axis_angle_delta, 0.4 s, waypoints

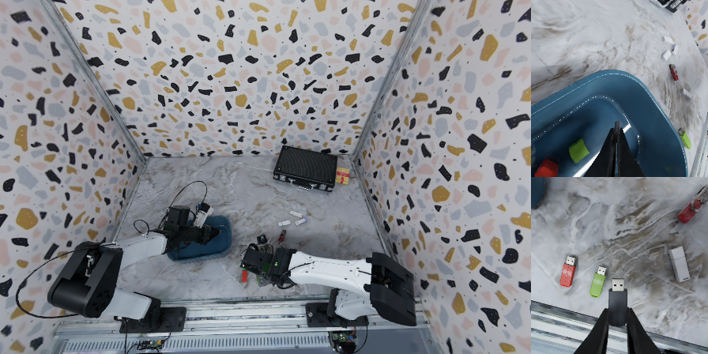R 128 -79 72, 27 9 -96, 29 -96 -1, 18. L 287 124 52, 35 -67 -65, -46 -73 51, 5. Camera -102 -52 880, 63 -3 -78, -3 -100 1

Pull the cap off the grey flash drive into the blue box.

right position: -1.3 -1.1 -5.5; rotation: -0.07 0.00 -1.00 16.6; gripper: 0.0
left position: -0.3 -0.1 -2.1; rotation: 0.63 0.73 -0.26 1.9; gripper: 0.0
